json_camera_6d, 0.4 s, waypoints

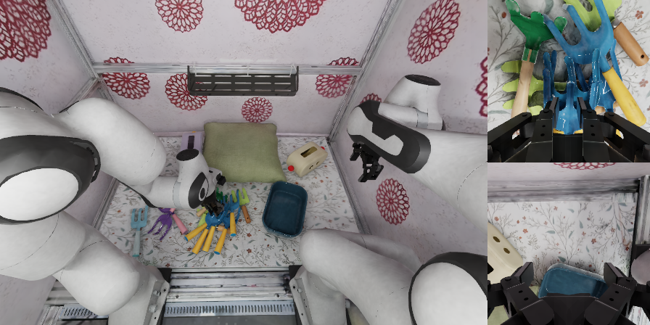R 390 23 717, -2 63 77, -2 77 -63, 85. L -124 202 860, 14 69 71, 87 25 -42, 23. Camera 868, 1 -63 -78
{"right": {"position": [0.390, 0.023, 0.717], "rotation": [1.000, 0.026, 0.004, -0.018, 0.774, -0.633], "gripper": 0.085}, "left": {"position": [-0.124, 0.202, 0.860], "rotation": [0.469, -0.675, 0.570, 0.872, 0.253, -0.418], "gripper": 0.023}}

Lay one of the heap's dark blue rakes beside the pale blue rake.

{"right": {"position": [0.390, 0.023, 0.717], "rotation": [1.000, 0.026, 0.004, -0.017, 0.776, -0.631], "gripper": 0.085}, "left": {"position": [-0.116, 0.203, 0.868], "rotation": [0.482, -0.674, 0.560, 0.866, 0.267, -0.424], "gripper": 0.023}}
